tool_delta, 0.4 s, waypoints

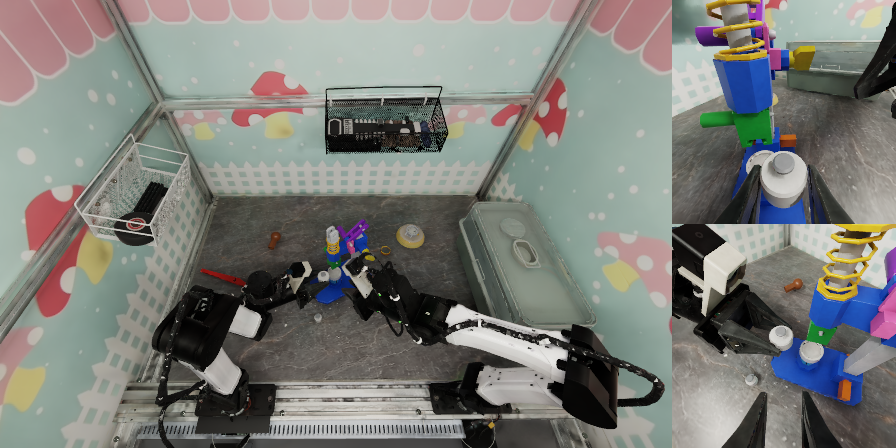R 37 699 348, -64 53 56, 66 0 75, 24. L -41 753 403, 90 8 44, 44 2 -90, 33. Camera 883, 0 78 63, 100 0 0

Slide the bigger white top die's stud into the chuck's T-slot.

R496501456497514494501 L486476511517499496489
